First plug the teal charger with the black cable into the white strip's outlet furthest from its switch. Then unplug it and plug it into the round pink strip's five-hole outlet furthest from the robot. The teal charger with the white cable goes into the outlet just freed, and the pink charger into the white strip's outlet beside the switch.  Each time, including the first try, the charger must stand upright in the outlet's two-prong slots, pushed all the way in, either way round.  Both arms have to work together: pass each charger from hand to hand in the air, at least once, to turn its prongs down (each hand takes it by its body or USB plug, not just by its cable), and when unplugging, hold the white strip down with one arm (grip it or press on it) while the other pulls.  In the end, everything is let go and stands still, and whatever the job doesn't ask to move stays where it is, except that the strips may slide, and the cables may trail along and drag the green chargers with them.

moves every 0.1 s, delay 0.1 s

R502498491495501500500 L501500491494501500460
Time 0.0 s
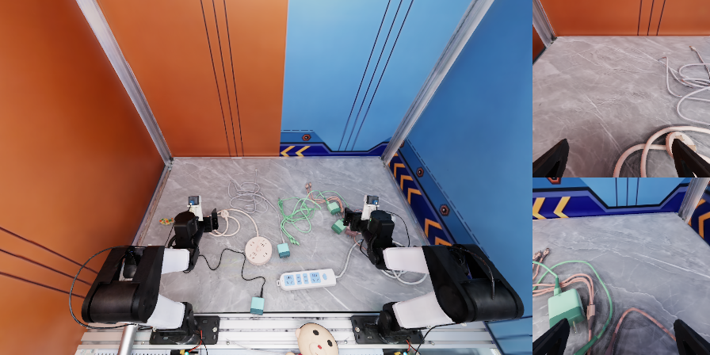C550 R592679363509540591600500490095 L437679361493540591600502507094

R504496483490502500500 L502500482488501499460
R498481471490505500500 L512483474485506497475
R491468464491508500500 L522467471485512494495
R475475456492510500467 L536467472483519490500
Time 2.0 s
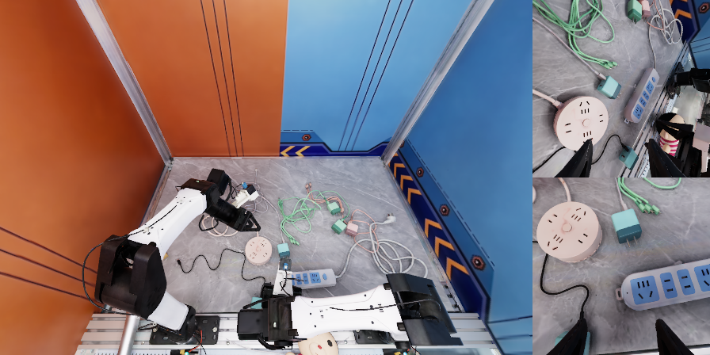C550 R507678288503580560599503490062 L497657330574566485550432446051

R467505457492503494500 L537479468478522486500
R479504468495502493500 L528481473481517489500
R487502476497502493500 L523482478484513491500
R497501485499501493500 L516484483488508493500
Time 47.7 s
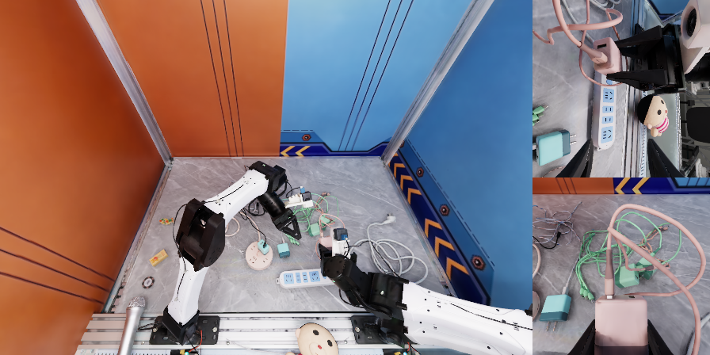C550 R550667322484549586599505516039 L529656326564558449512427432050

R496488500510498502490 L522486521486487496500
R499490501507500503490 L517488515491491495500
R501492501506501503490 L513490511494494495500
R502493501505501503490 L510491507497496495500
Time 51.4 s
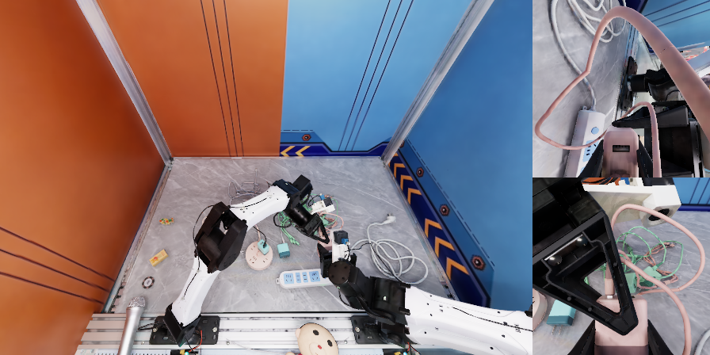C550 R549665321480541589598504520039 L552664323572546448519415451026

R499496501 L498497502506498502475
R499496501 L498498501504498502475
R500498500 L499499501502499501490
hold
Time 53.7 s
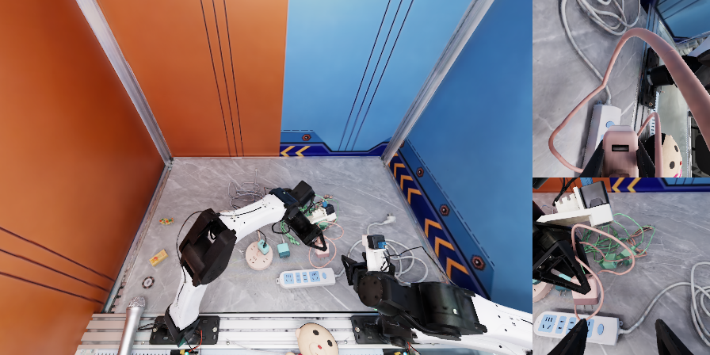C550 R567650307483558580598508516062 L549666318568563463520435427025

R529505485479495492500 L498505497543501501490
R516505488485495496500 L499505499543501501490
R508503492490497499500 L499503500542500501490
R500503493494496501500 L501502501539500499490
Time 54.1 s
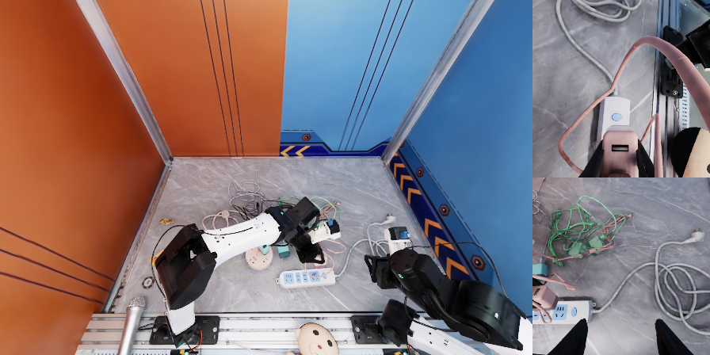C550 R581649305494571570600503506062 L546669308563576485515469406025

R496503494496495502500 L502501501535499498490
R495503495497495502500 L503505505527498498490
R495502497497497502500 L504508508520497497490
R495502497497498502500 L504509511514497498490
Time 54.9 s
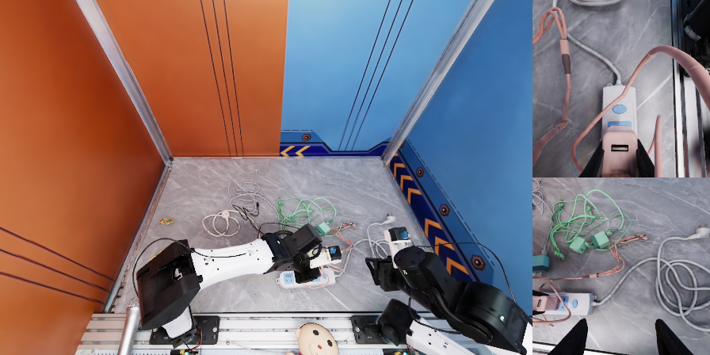C550 R580649304490573567599504510062 L544675303562579502510495401025

L505497510506497498490
L505497510506497498490
L505497509505496498490
L504497508504497498490
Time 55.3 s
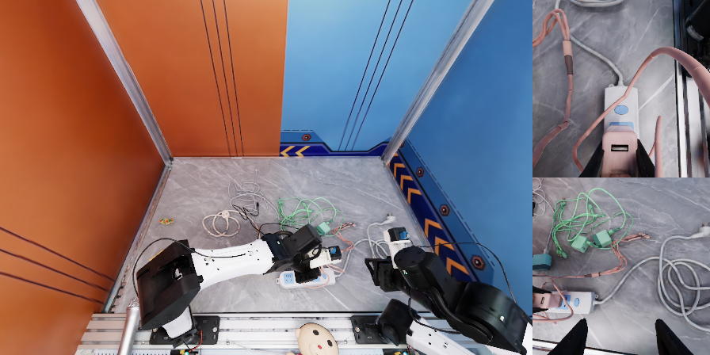C550 R580649303489574567599505511062 L545675304562578504510497401025

L503498505503498499490
L501499503
hold
hold
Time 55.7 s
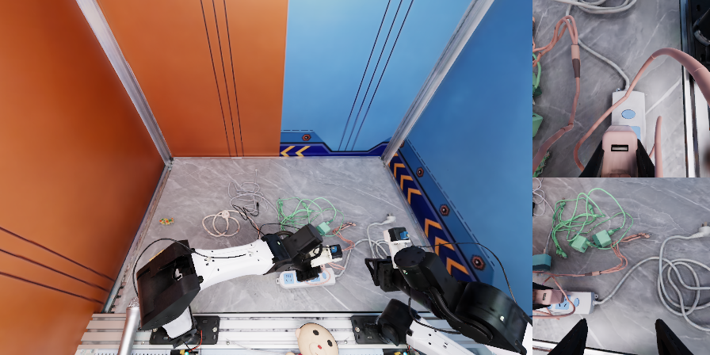C550 R580649303489574567599505511062 L546675305563577508512501401025

hold
hold
L500506497
L499511495498500501490
L500512495
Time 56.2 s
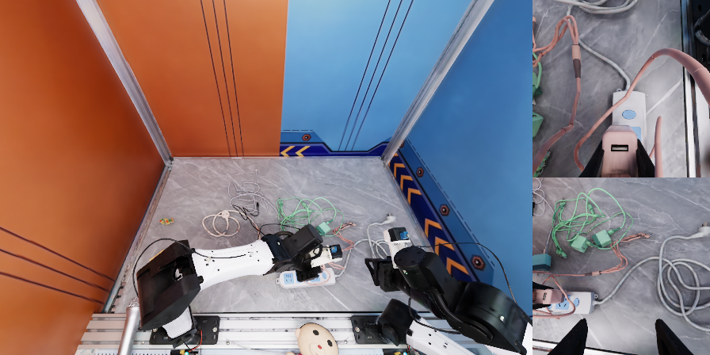C550 R580649303489574567599505511062 L546676305563578508512500401025

L500511497
L501510500
L501512500
L500513500
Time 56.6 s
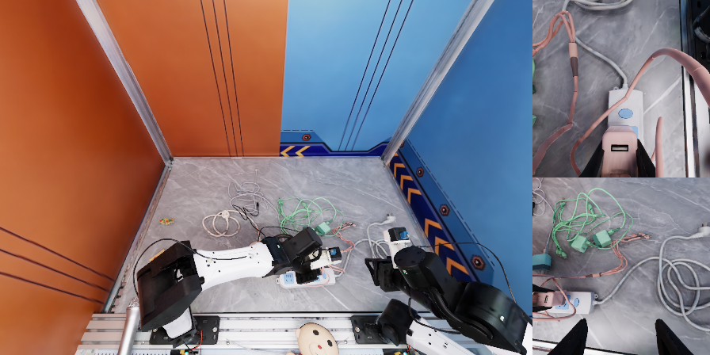C550 R580649303489574567599505511062 L546677304563577508512500401025

L500515500
L500518500
L500520500
L498522499498500503490
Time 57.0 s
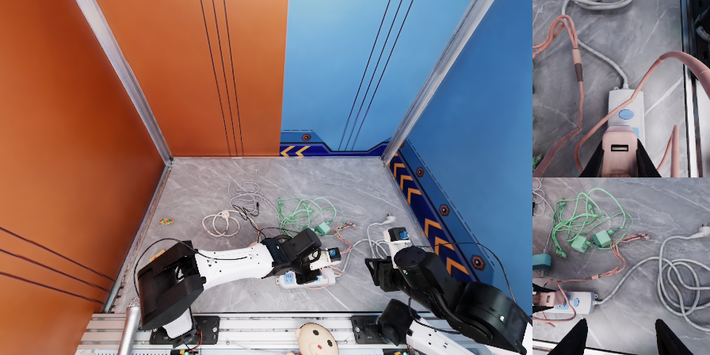C550 R580649303489574567599505511062 L546678304564577508512500401025

L496523498498500504490
L492527496497500507490
L487532495496500510490
L482536492495500513490
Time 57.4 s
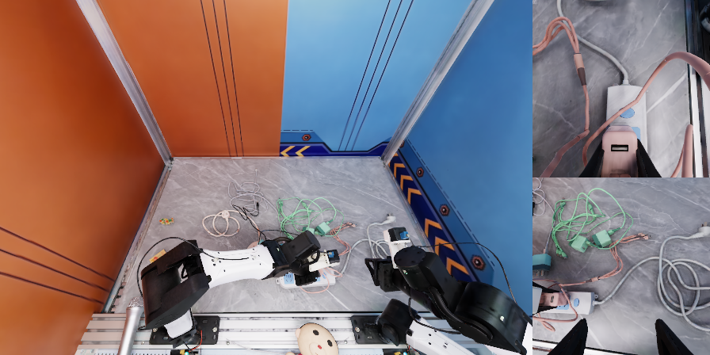C550 R580649303489574567599505511062 L545681304563577508512500401025

L478541491494499515490
L477541490494499515490
L474544489493499517490
L472547488492499518490
L470549487492499519490
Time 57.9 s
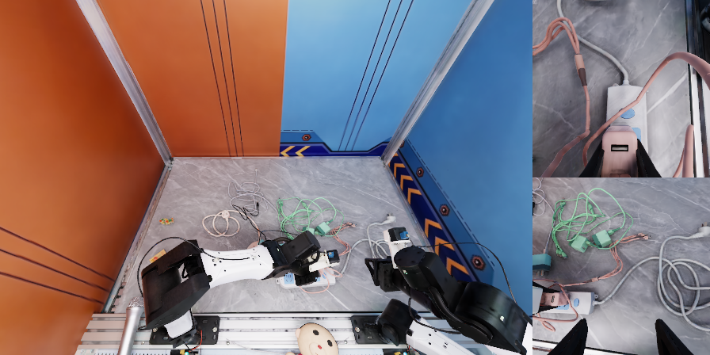C550 R580649304489574567599505511062 L545682304563577508512500401025

L470550487492500520490
L468552486492500521490
L466554485491500522490
L464555484491499522490
L462557484490499523490
L500500500500500500490
L500500500
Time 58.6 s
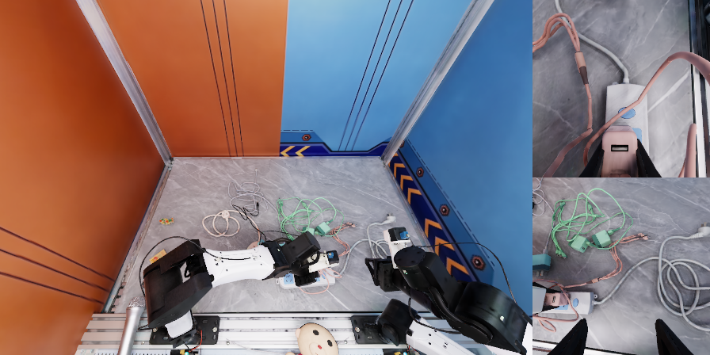C550 R580649304489574567599505511062 L545683304562578508512500401025

hold
L499502500
L498502499
L498503499
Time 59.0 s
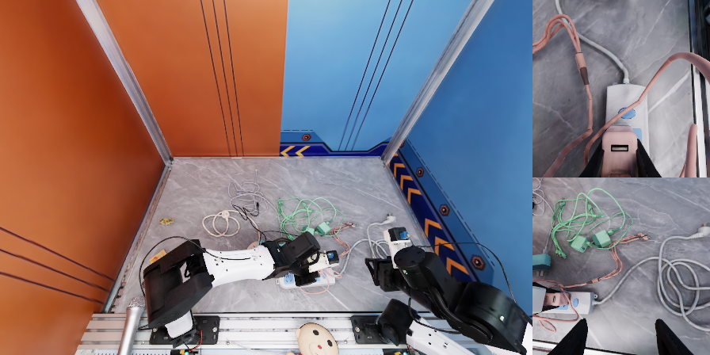C550 R580649304489574567599505511062 L545683304563577508512500401025

L498502500
L499502500
L499502500499500501526
L499502500500500501526
L499502500500500501522
L499502500
L499502500
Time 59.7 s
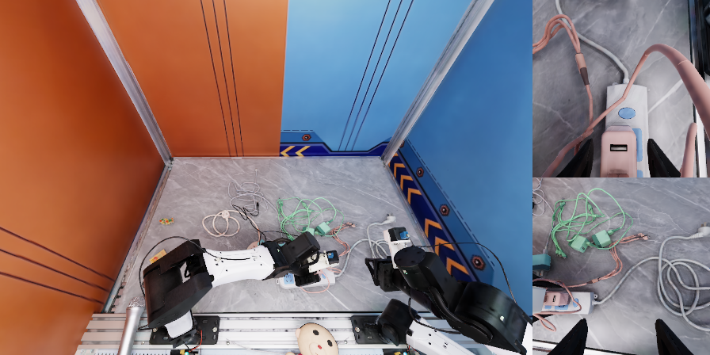C550 R580649304489574567599505511062 L545683304563577508512500401049

L499502500
hold
L499502500
L489494497499500503500
L478486495498501504500
R489497506499501501500 L472479493498501504500
R478494513498501502500 L470472493498502503500
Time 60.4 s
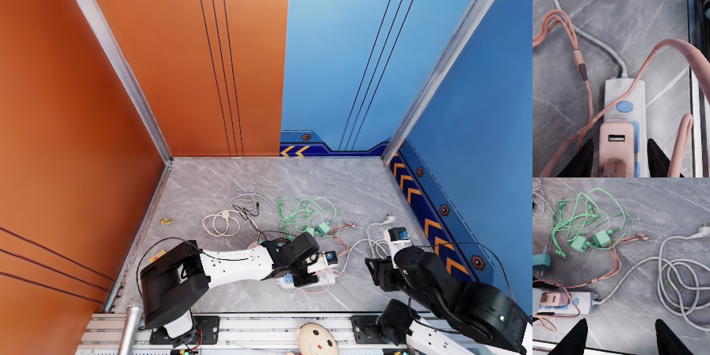C550 R580649304490574567599504511062 L542680302561579507512500401049

R460490521496500502500 L463467493495501502500
R449487527495499503500 L455464491491501502500
R439485531494499503500 L447461496483497499500
R435485532493499503500 L443460499477495496500
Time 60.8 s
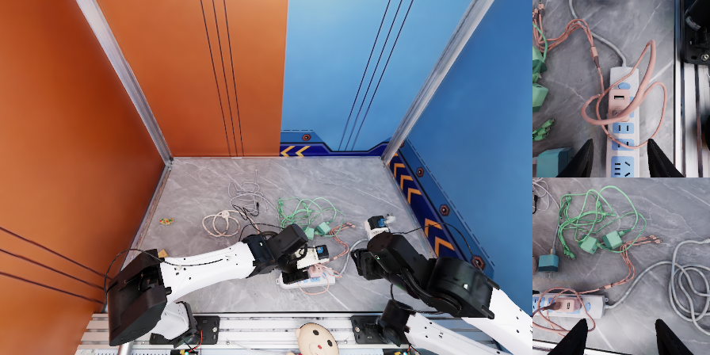C550 R568648310491579561599501513062 L533669303562578507514498401049

R430490530491498503500 L441466505471491495500
R428495528490497504500 L444469506468491494500
R430512520489497504500 L447468506467490492500
R432525513488496504500 L450462506467490490500
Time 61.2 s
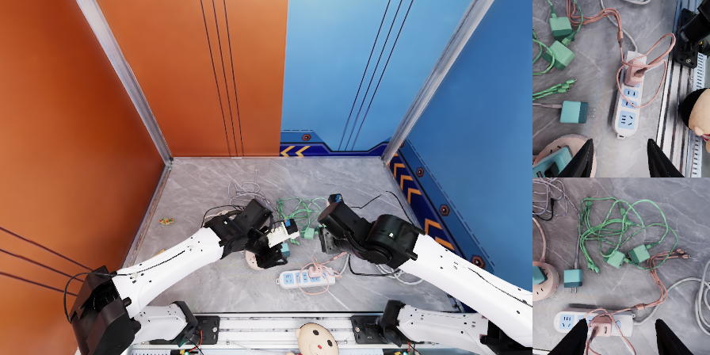C550 R546646322494585552599498515062 L514659311565576500530474408049

R440543501486496503500 L451459506468490489500
R447553495486496503500 L452458507469490488500
R458554490487497502500 L458464508471491489500
R465552488488497502500 L462471507472492489500
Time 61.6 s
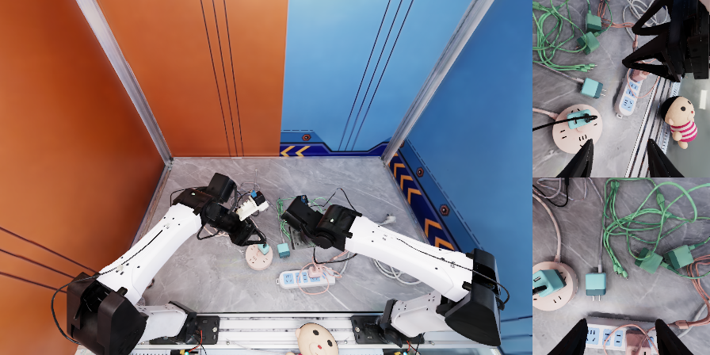C550 R527662326493591540598498520062 L494646322573568496544448427049

R477546486489498500500 L472476503477494490500
R485540485490498499500 L479478502482495491500
R492528485492499499500 L489482499487497492500
R496520486494499499500 L494485499490498492500
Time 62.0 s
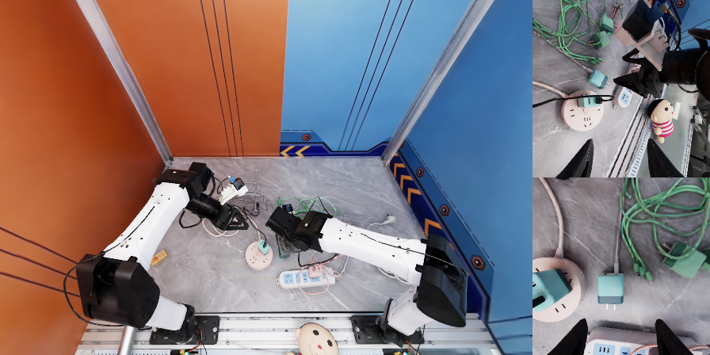C550 R520674325494594534597499522062 L484642327576564493548437439049

R499514487495500499500 L499489497492499493500
R502512487495500499500 L501490496494500493500
R503511487495500498500 L503491496495500494500
R504511487494500498500 L503490497495500494500
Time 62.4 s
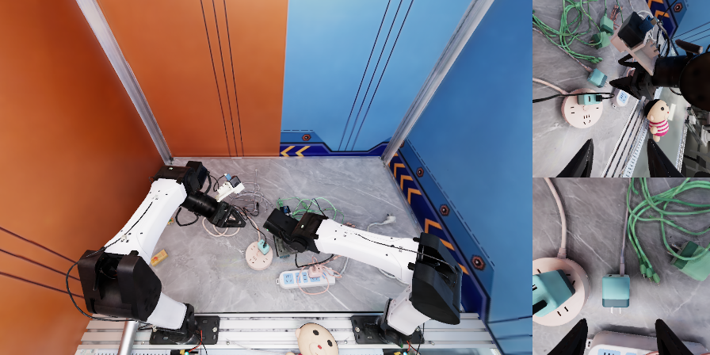C550 R519675325493594534597499522062 L483641328577564492548435441049

R504510487494500498500 L503491497495499494500
R504510487495500498500 L503491497495499494500
R505508488495500498500 L502493498496500495500
R505506491496500498500 L502495498497500496500
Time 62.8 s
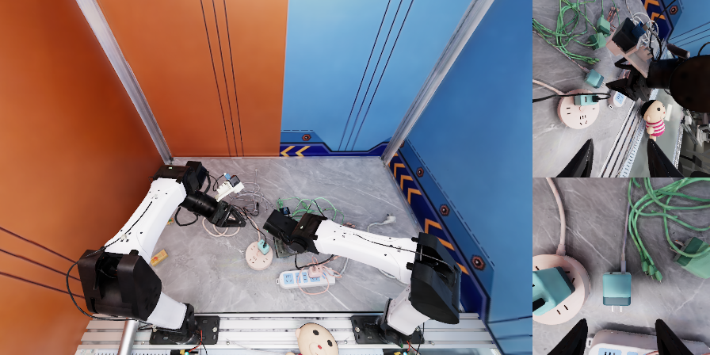C550 R519676323493595532597500523062 L484640327579561491546433442049

R504502495 L501497499
R503501498 L501499498
R502501499
hold
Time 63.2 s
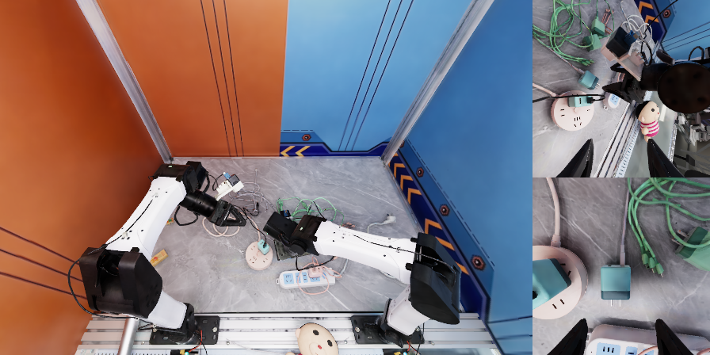C550 R520677322494595529597499522062 L484639327581558490544430444049

hold
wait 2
R497509501
R493518502501501500500
R491526504
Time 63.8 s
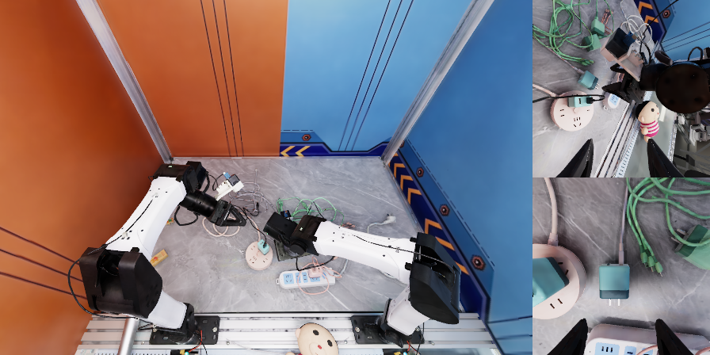C550 R520679321496596528597498522062 L484639327581558490544430444049

R489527506
R490516508503501503500
R490511510504501504500
R490509511504501504500
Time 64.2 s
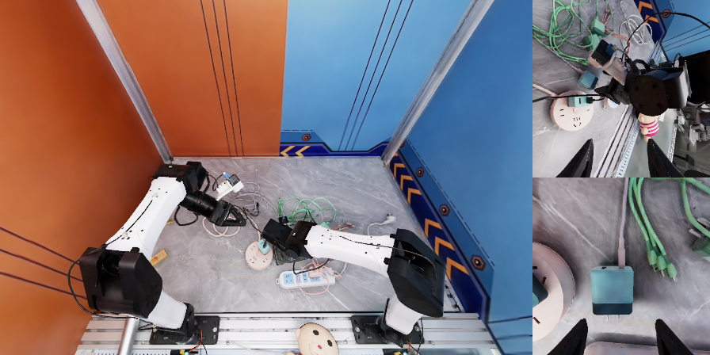C550 R519687321497596527598497522062 L484639327581558490544430444049

R492511511503500503500
R494511510503500502500
R495509510503500502500
R495507509503500502500
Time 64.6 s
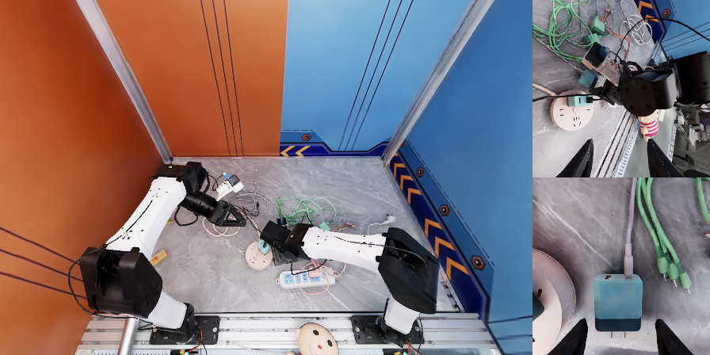C550 R518691322496596528598498522062 L484639327581558490544430444049

R495506510503500502500
R496506510
R497506510
R498504509
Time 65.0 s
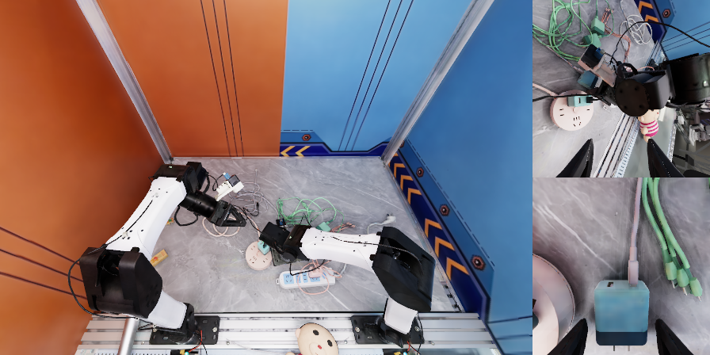C550 R517694323496596528598498522062 L484639327581558490544430444049

R498501508
R498499508
R498499508
R499499507
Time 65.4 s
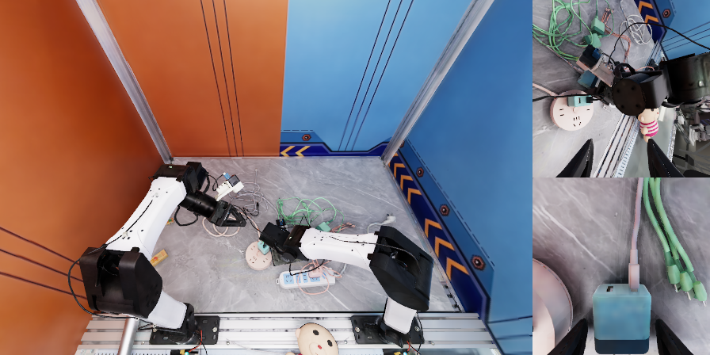C550 R517695323495596528598498521062 L484639327581558490544430444049

R499499507
R499499506
R500499504
R500499503
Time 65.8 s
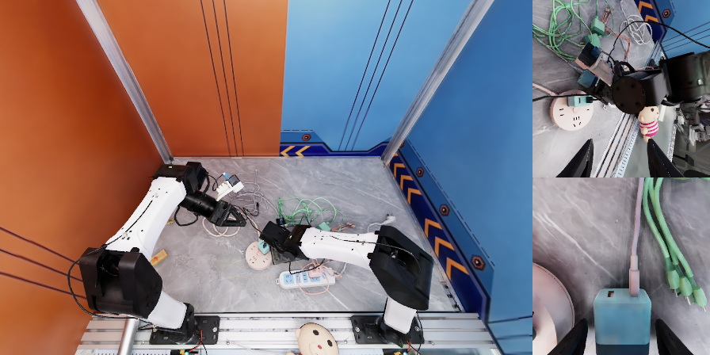C550 R517695324494595529598500521062 L484639327581558490544430444049

R500500502
hold
hold
hold
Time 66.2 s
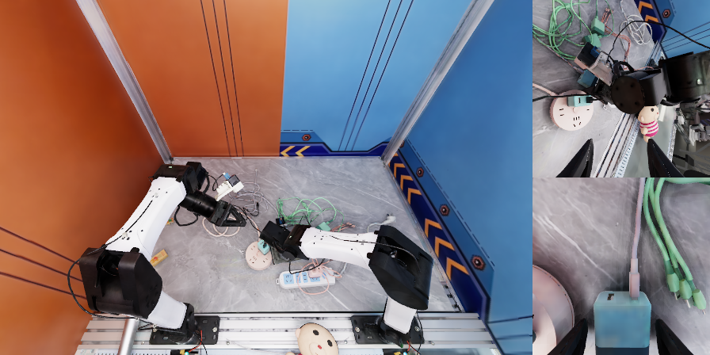C550 R517695325494595530598499522062 L484639327581558490544430444049

hold
R500499500500500500460
R500499500500500500460
R500499500500500500460
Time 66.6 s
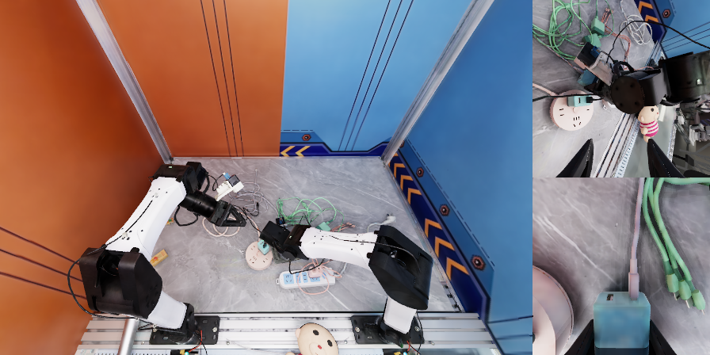C550 R517695325495595530598499522041 L484639327581558490544430444049

R500499500500500500462
R500499500499500500462
R500499500499500500462
R504489498498500498490
R507478494497500497490
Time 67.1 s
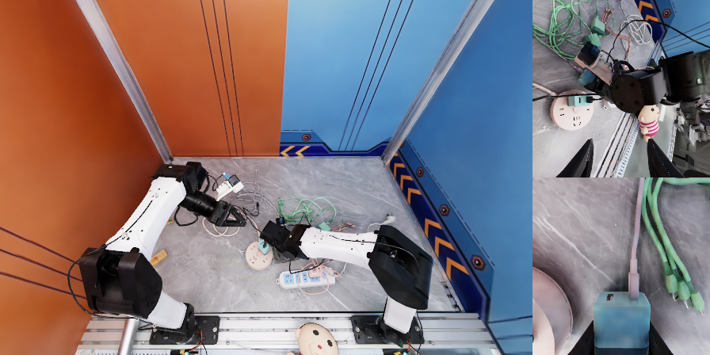C550 R517695325495595530598498521039 L484639327580559490544430444049

R504456497503501498490 L507500495500504500500
R499436502511501502490 L514500491500509500500
R498420496523501505490 L526500484500516500500
R499413489532500507490 L535500479500521500500
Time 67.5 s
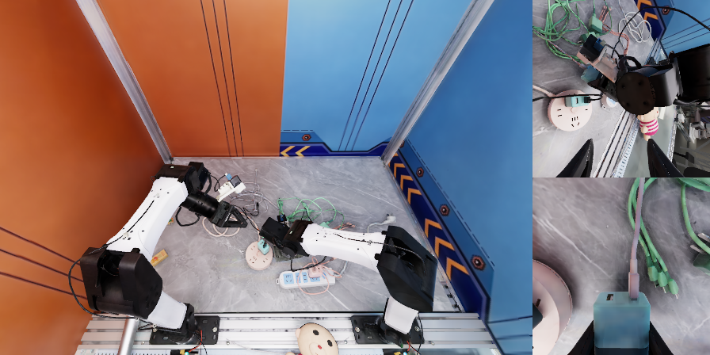C550 R519686325498595532598494521039 L486639325580559487542430442049

R501420479536499508490 L538500480500523500500
R506433477537500508490 L537502482500522500500
R509451478536502507490 L530502487500518500500
R506458479537502509490 L524502489499514500500
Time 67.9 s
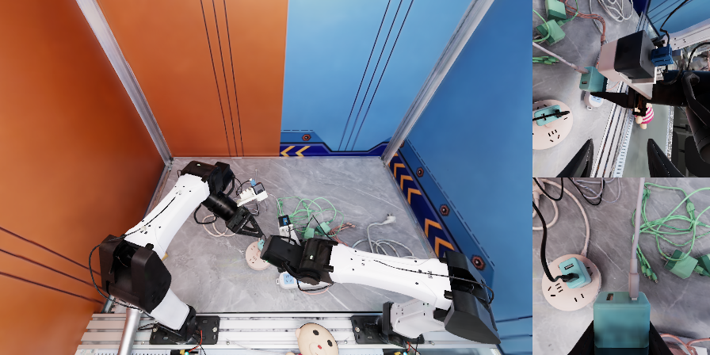C550 R518663314488577563596493528039 L500639317574559467525431433049

R503467481534502511490 L515501494499509500500
R502472483531501512490 L510501497499507500500
R502476489525502512490 L506501500499504500500
R501479491520502511490 L504501501499503500500
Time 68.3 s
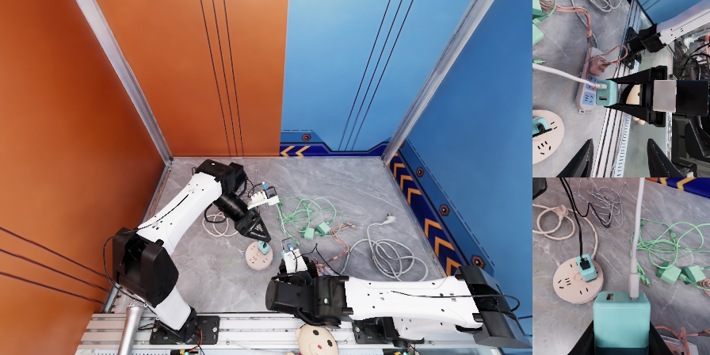C550 R519660306482557580594487531039 L504639315571559462520431431049

R501481495514502510490 L503502501
R501484496510501509490 L503501501
R501485499507502508490 L503501502
R501486500505502508490 L503501502
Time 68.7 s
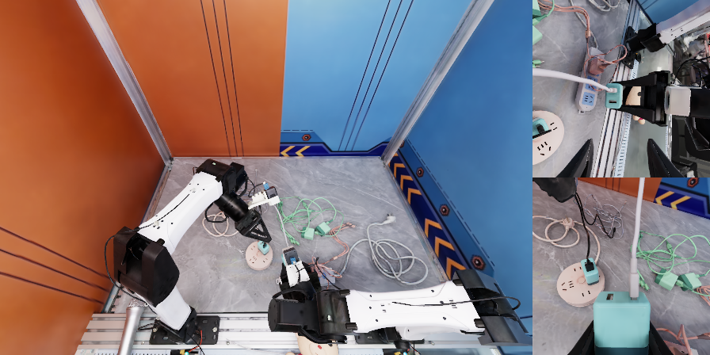C550 R519659304480549585594486531039 L504639315571559461520431431049

R500486501504502508490 L502502501
R500486500504502507490
R501487500504502507490
R501487500504502507490
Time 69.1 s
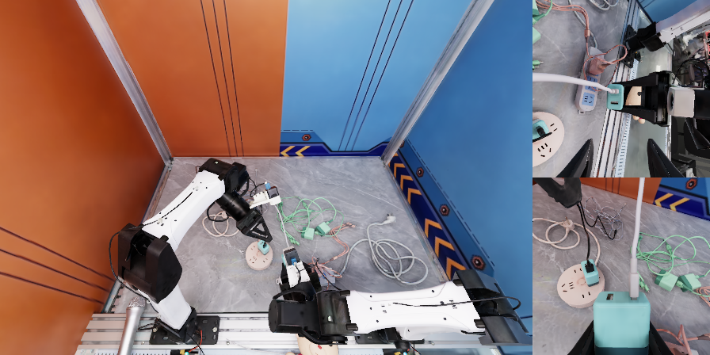C550 R519659304480549585594486530039 L504639315571559460519430431049

R501489500503501506490
R501492501502501504490
R500497501
hold
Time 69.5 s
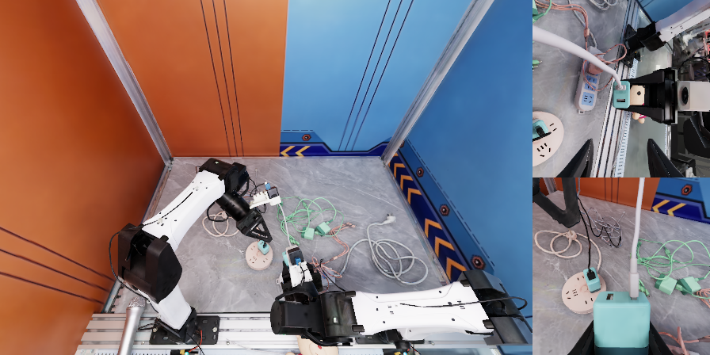C550 R519655304478545587595491529039 L504639315570558460519430431049

hold
R500502499
R500502499
R500502499
R500502500
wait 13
L513499503
L526499506
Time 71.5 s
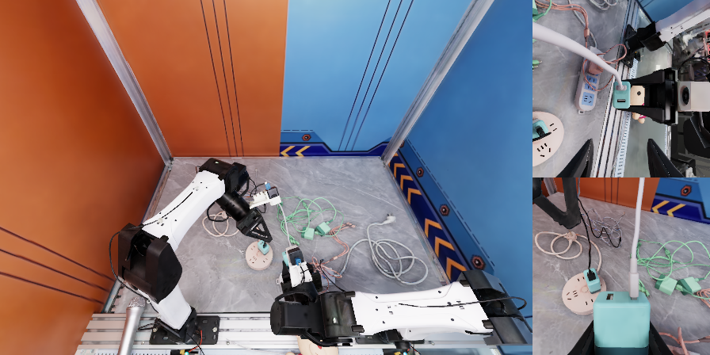C550 R519655304478545587595491529039 L505639315570559460519430431049

L536502505
L537506504500500500500
L528513496
L519517491
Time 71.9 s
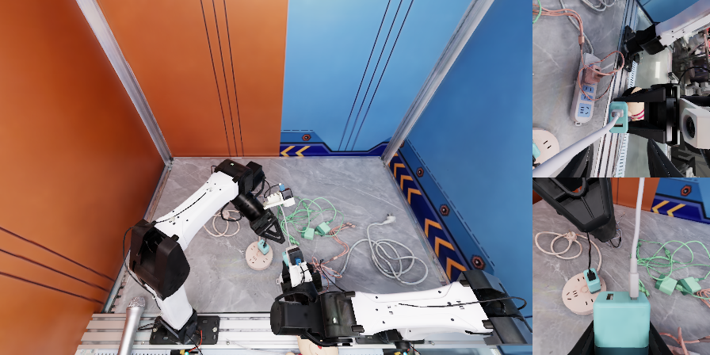C550 R519655304478545587595491529039 L516641315568559457518430431049

L510517490500497499500
L506512490502497498500
L505505491504497496500
L505504490504498496500
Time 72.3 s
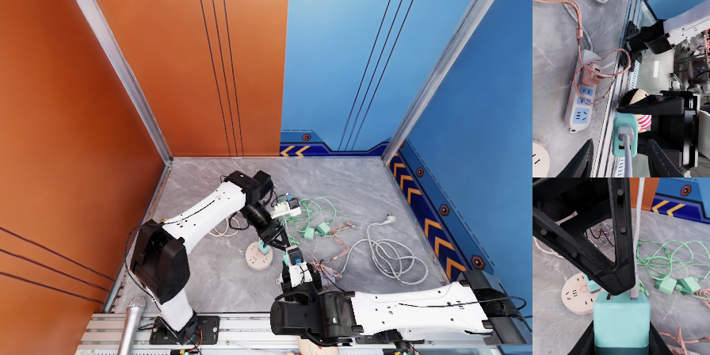C550 R519656304478545587595491529039 L518648311567560456520429433049

L504504491503499497500
L504504493502499498500
L502503493
L501503492
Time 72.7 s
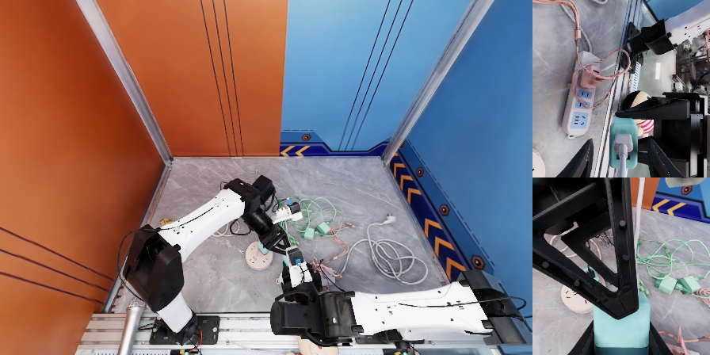C550 R519656304478545586595490529039 L520650309569559458519430432049

R499498500 L501503491
R499498500 L500504489
R500498501 L500504490
R499498501 L499502491
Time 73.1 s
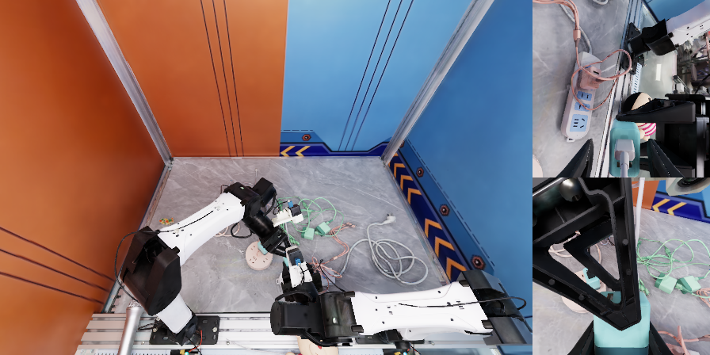C550 R519656304478546586595490529039 L521652308570559459519430431049

R499498501 L498501492
R499498500 L498501492500500500460
R499498500 L497500492500500500460
R499498501 L498500493500500500470
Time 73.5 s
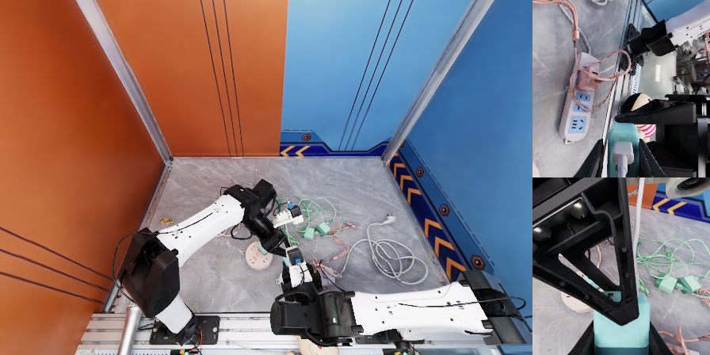C550 R519656303478546586595491529039 L521651307570558459518430431025

R500497501 L498502497500500501476
R500497501 L499502498500500501476
R500497502 L499502498500501501476
R500497502 L499502498
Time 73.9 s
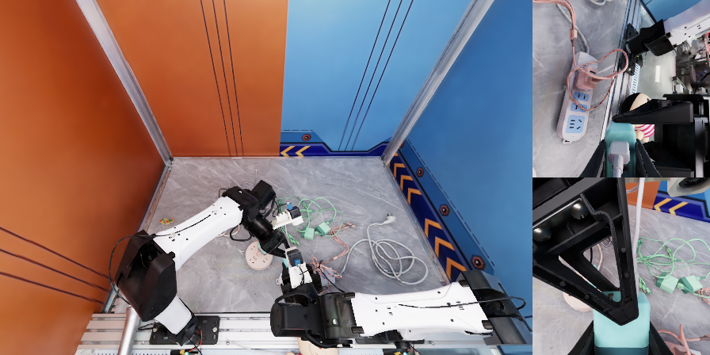C550 R519656303478546586595491530039 L521651307571558460518430431025

R500497501 L499502498
R500498501 L499502499
R500498502 L499502499
R500498501 L499501499
R500498501
R500498501
R500498501
R500498501501501501524
R500498501501501501524
R500498501501501501521
R500502498 L501498505
R499505496497498499500 L502497508501498497490
